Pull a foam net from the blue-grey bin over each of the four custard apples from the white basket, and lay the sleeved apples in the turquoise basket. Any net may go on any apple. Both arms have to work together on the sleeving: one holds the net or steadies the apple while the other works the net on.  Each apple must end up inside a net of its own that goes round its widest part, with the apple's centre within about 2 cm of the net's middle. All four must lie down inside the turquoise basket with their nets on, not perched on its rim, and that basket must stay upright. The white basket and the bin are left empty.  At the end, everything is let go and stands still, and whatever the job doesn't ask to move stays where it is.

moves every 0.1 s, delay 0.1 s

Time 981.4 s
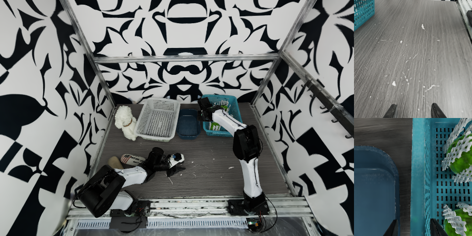C551 R546703418502583556600502494037 L511708333589542517519499402033

R500498501
hold
hold
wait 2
R501501499500500500495
R503501499500500500495
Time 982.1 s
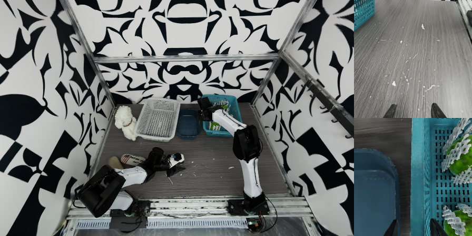C551 R546703419502583556600502494035 L511708333589542517519499402033

R503501499500500500492
R502501498499500500492
R502502498499500500492
R502502498499500500492
R502502498499500500492
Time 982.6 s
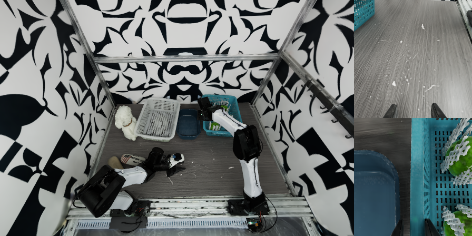C551 R546703419502582557600502493021 L511708333589542517519499402033

R501502497499499500492
R500502497499499500492
R499502497499499500492
R500502497499499500495
R500502497499499500495
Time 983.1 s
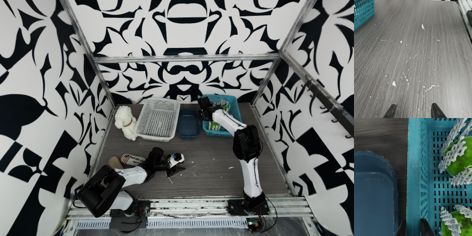C551 R547703419503582557600502493017 L511708333589542517519499402033

R499502497499499500506
R500502497
R500502497
R497502498
R493502498498501500500
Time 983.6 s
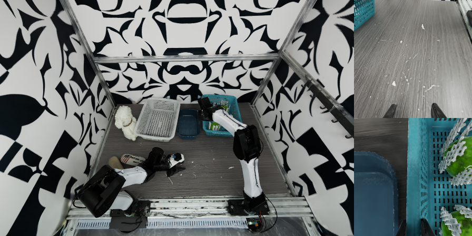C551 R547703419502582557600502493017 L511708333589542517519499402033

R491502499
R490502500498503500500
R486501501499503500500
R484501501499503501500
R484502500
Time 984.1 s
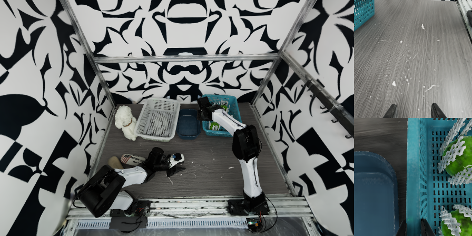C551 R546703419505582556600500491017 L511708333589542517519499402033

R484501501
R483501501500503502500
R483501502
R485501501
R487501501
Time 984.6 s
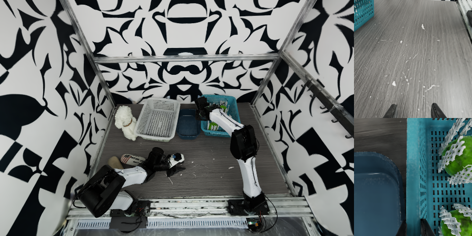C551 R544703419506582556599500490017 L511708333589542517519499402033

R489501501
R489501502
R489501502
R490501501
R492501500
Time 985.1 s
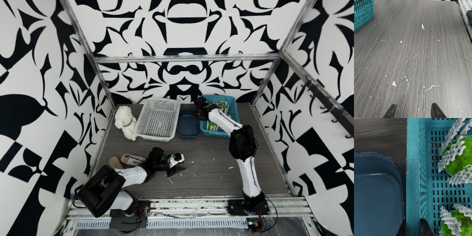C551 R542703419507582556599500488017 L511708333589542517519499402033

R494501500
R496501501
R497501501
R497501501
R497501501
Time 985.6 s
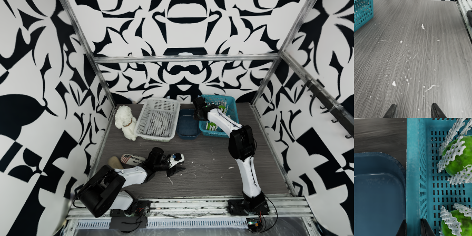C551 R541703419506582556599501488017 L511708333589542517519499402033

R498501501
R498501501
R498501501
R498501501
R498501501
R498501500
R498501500
R498501500
R498501500
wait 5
R500501500499499499517
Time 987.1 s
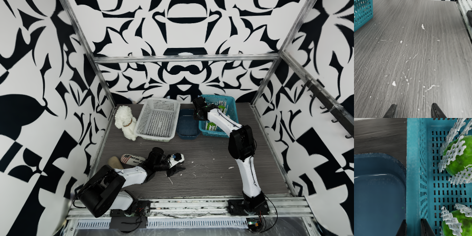C551 R541703420506582556599502488017 L511708333589542517519499402033

R499501500499499499517
R504500499500500497511
R508494500501501494500
R509491500502501494500
R508492500502501495500
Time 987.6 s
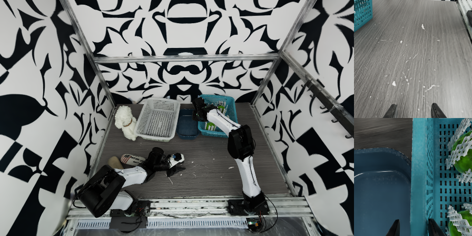C551 R539705419501584554599506489033 L511708333589542517519499402033

R508492501502501495500
R508492501502501496500
R508493501501501497500
R506493502
R505493502
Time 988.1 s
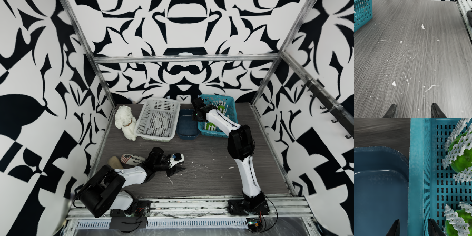C551 R539704419504583555599502489033 L511708333589542517519499402033

R503494502
R503497501
R502498500
R501497501
R500497500
R500497500
R500498500
R500498500
R500497500
R500498500
R500498500
R499498500
hold
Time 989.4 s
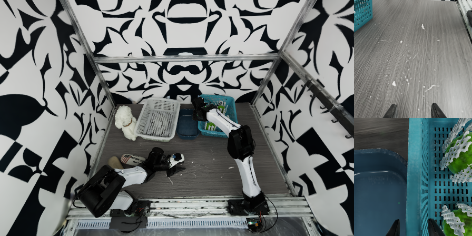C551 R540704419505583555599501489033 L511708333589542517519499402033

hold
hold
R499490497
R499479494
R499469492
R499462491
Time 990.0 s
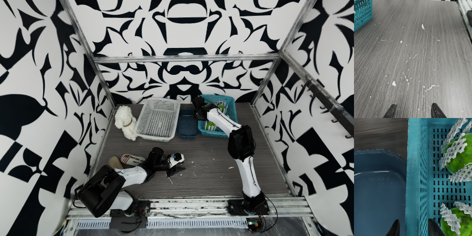C551 R540698419504583556599502489033 L511708333589542517519499402033

R501462487
R502466482
R506470472
R509470464498500498500
R514476458
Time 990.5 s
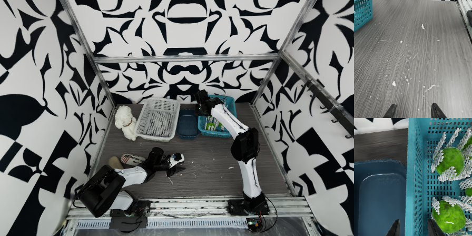C551 R542683413503582558599504490033 L511708333589542517519499402033

R518484457497499498500
R519494462497500498500
R522502466497499498500
R525507467497498498500
R525506469498497498500
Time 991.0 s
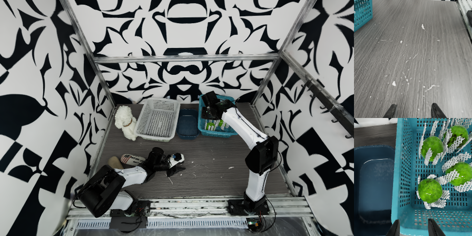C551 R551675395503582557600502491033 L511708333589542517519499402033

R526503471499496499500
R526502472499496500500
R526504472499495500500
R526506471499495499500
R525507471498494499500
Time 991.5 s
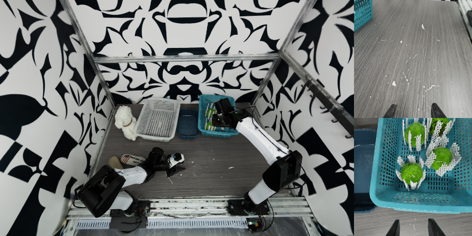C551 R563673383502582558600502493033 L511708333589542517519499402033

R523507473498494499500
R515507483498495500500
R512509485497495499500
R509511487497495499500
R510513486496496499500
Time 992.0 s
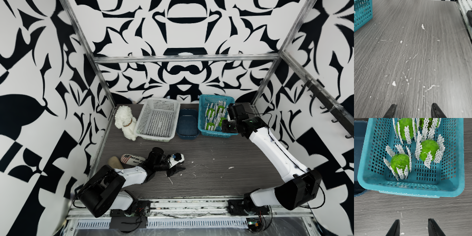C551 R571671373500581559600502497033 L511708333589542517519499402033

R509511488496496499500
R507510490497497500500
R506512491496497499500
R505514491495497499500
R504512493495497499500
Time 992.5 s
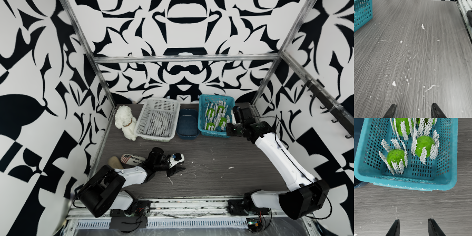C551 R574670370498580560600503499033 L511708333589542517519499402033

R505513492495497499500
R505514491495498499500
R503514493495498499500
R501513496495498500500
R499514498495498500500
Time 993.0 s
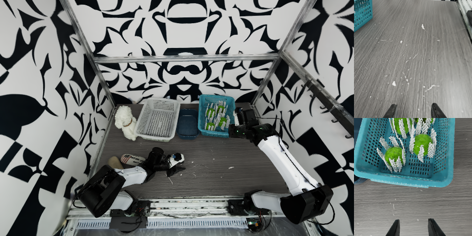C551 R576670368498580560600503500033 L511708333589542517519499402033

R499514498495499500500
R499514498495499499500
R499513498495499499500
R499512499496499499500
R499510500496499499500
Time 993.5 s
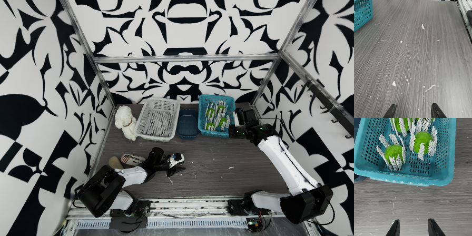C551 R576671367498581558600502501033 L511708333589542517519499402033

R499508501497499500500
R499505501
hold
hold
hold
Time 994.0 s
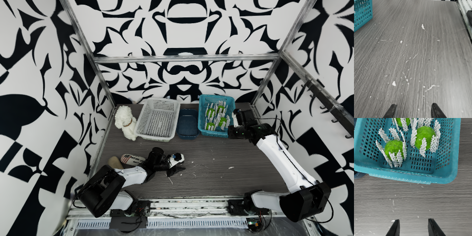C551 R576673367497583556600502502033 L511708333589542517519499402033

hold
hold
hold
hold
hold
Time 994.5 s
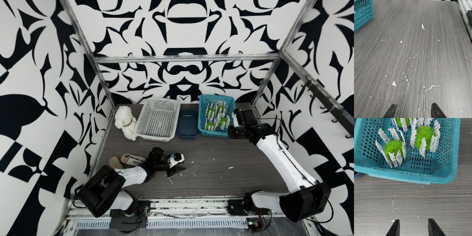C551 R576673367497583556600502502033 L511708333589542517519499402033

hold
hold
hold
hold
hold
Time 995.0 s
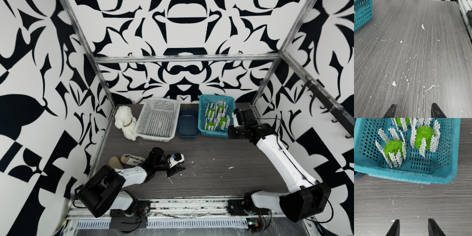C551 R576673367497583556600502502033 L511708333589542517519499402033

done
